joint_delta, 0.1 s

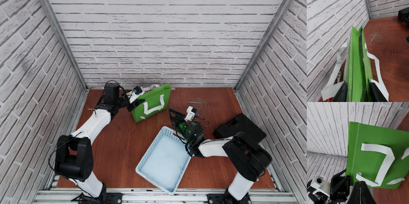R joints 37 101 38 67 4 82, 395 -33 195, 85 52 5, 12 -9 -99, 0. L joints -8 96 72 -5 39 41, 453 127 233, 57 -73 -37, -82 -46 -35, 33. Camera -103 59 886, 63 0 -78, 1 -100 1

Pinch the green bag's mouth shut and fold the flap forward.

L498509492504478504495
